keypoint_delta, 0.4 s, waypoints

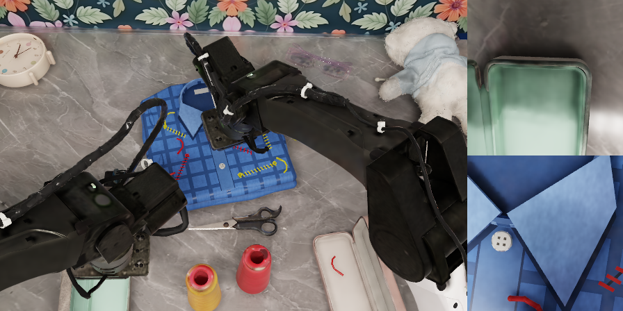R -4 647 445, -16 91 38, 93 1 37, 14. L -176 641 206, -20 96 17, 98 19 7, 2. Camera 702, 1 85 52, 100 -1 0

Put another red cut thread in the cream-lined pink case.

R505509500506501501498501498 L495529505495499498504501499
